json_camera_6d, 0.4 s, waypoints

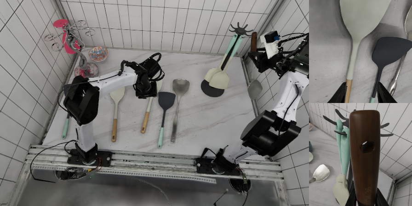R 416 -212 745, -41 -55 73, 85 -53 8, 23. L -23 -35 916, 20 37 91, 98 -12 -17, 44. Camera 867, 3 -51 -86
{"right": {"position": [0.416, -0.212, 0.745], "rotation": [-0.337, -0.649, -0.682, 0.846, -0.527, 0.084], "gripper": 0.023}, "left": {"position": [-0.023, -0.035, 0.916], "rotation": [-0.043, -0.923, 0.383, 0.979, -0.116, -0.167], "gripper": 0.044}}

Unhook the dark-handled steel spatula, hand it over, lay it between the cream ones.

{"right": {"position": [0.422, -0.195, 0.732], "rotation": [-0.222, -0.643, -0.733, 0.880, -0.456, 0.134], "gripper": 0.000}, "left": {"position": [-0.023, -0.035, 0.905], "rotation": [-0.112, -0.933, 0.342, 0.961, -0.189, -0.201], "gripper": 0.044}}
